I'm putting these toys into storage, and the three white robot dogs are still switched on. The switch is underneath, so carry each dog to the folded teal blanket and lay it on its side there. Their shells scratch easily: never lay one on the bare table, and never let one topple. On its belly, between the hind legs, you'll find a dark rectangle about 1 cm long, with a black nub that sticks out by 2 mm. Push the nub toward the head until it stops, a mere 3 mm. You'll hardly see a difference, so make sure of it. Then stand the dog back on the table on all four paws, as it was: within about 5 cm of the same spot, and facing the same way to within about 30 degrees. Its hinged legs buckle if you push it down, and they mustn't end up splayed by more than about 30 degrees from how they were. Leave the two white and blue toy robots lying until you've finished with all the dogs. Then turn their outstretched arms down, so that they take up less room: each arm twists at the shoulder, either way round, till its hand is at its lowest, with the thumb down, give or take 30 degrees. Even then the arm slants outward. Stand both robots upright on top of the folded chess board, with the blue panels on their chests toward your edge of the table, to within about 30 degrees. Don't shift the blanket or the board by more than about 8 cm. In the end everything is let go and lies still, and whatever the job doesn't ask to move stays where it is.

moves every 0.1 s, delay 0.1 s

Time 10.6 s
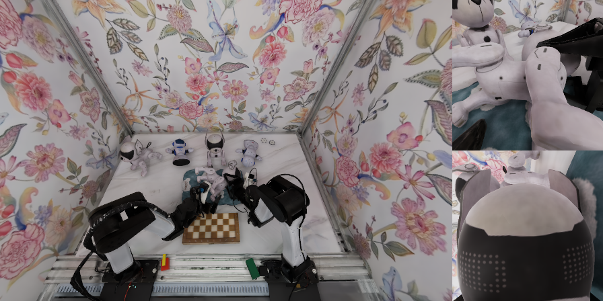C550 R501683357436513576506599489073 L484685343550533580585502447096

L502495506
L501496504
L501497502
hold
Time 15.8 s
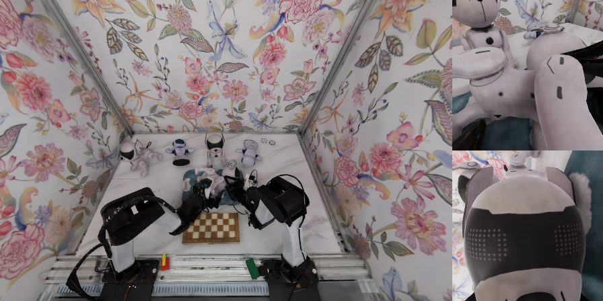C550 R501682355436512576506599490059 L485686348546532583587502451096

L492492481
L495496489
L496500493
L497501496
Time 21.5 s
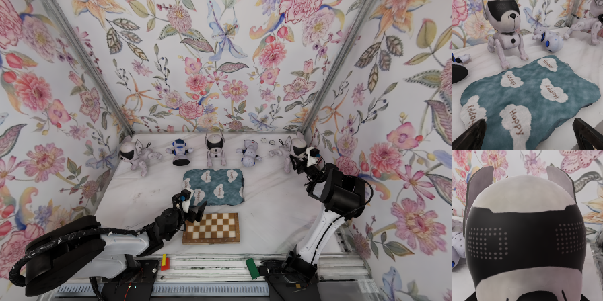C550 R591669387458501591591502542059 L468677331545531584588501452096

R501497501
R501498501
hold
R501498500
hold
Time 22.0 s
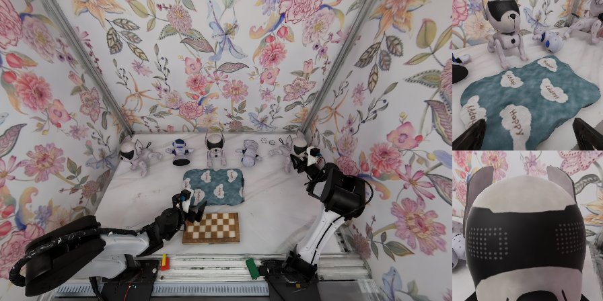C550 R591668388458500591591502542059 L468677331545531584588501452096

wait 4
R500501500
hold
R500504500
R500507500
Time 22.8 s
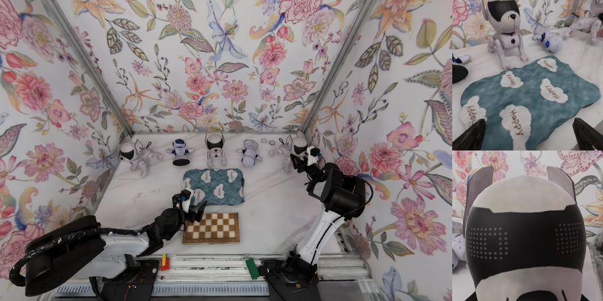C550 R591668388458500591591501542059 L468677331545531584588501452096

R500510500
R500512500
R500511500499500501504
R500509500
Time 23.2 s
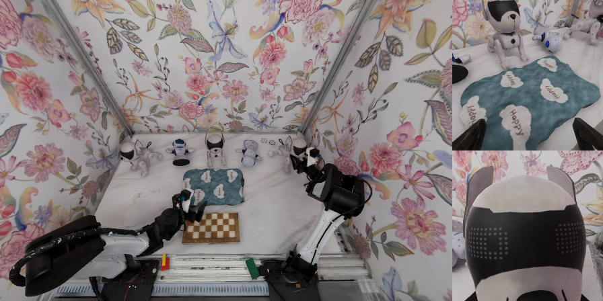C550 R591670388458500591591501542059 L468677331545531584588501452096

R500507500500500500527
R499506500500500500527
R501507494499499501522
R501516486495499503506
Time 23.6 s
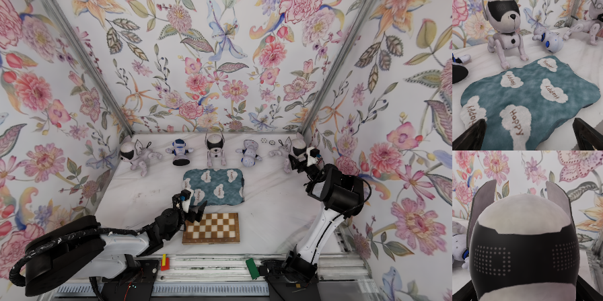C550 R592667388458496590591496542085 L468677331545531584588501452096

R506520473493500504500
R510523462491501505500
R514520455491504506500
R515510455493506504500
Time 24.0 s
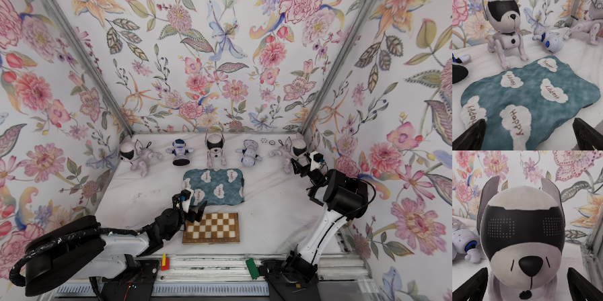C550 R597671379461497592592498539089 L468677331545531584588501452096

R503503459494511504500
R490503463493515505500
R466504472492515505500
R451504482491515505500
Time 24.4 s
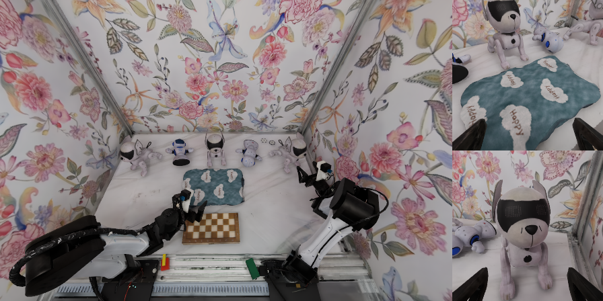C550 R596668366473498596596500527089 L468677331545531584588501452096

R438505493492512504500
R436507497492510504500
R439511499491509503500
R442514498490508502500
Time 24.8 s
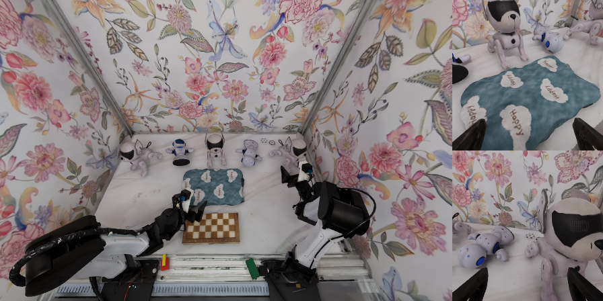C550 R571664366475499597597500525089 L468677331545531584588501452096

R443516499491507501500
R443521499490507500500
R443527499490507500500
R444528499490507499500
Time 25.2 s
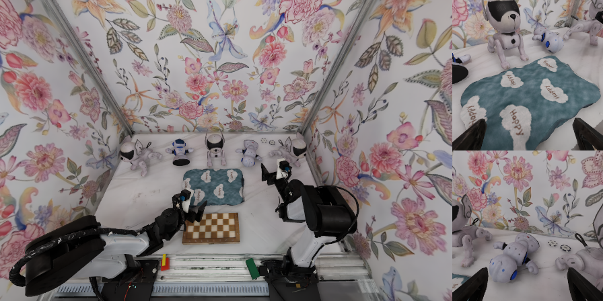C550 R547661367472497596596500528089 L468677331545531584588501452096

R446529501491508498500
R446530504492509498500
R446530506492510497500
R446530507493511497500
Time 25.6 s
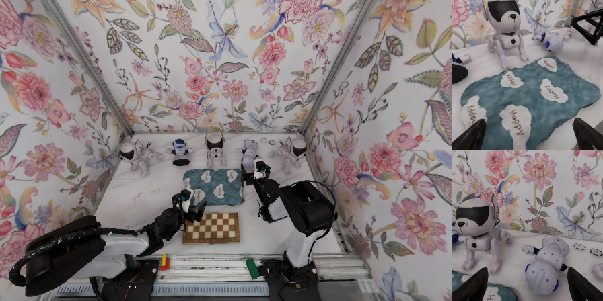C550 R523663368472497596596500528089 L468677331545531584588501452096

R447529509493513496500
R447532511492514495500
R449535516491513494500
R451538521490513493500
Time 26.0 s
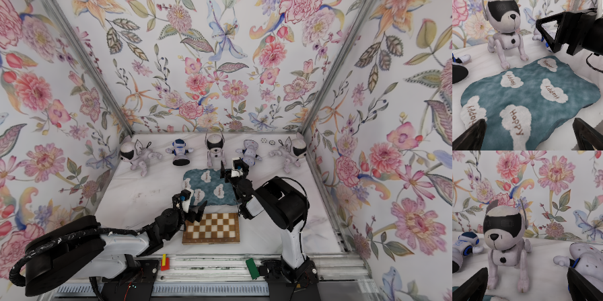C550 R500661372477491597597504523089 L468677331545531584588501452096

R465541520489510491500
R474542515488506490500
R490542506488504489500
R498540501488503489500
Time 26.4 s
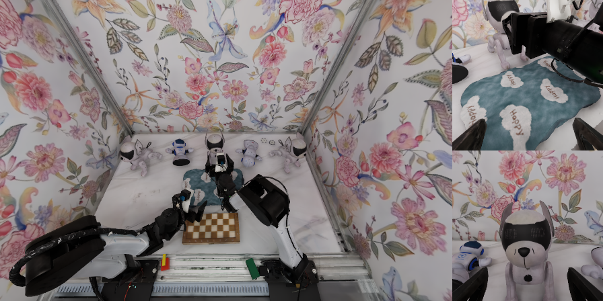C550 R489662378483490598598506518089 L468677331545531584588501452096

R500539497489502489500
R500537496489501490500
R499536496490501490500
R499535496490500490500
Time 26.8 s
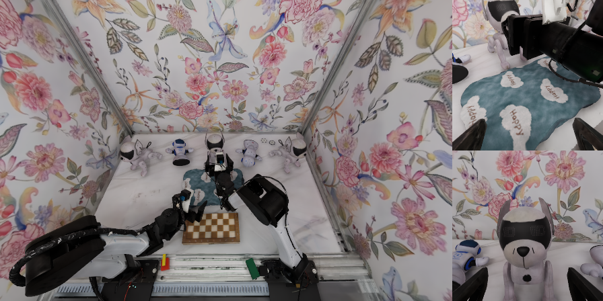C550 R489664379485493599599505516089 L468677331545531584588501452096

R499532496491500491500
R500525496493500493500
R501517497495500495500
R502510498497500497500
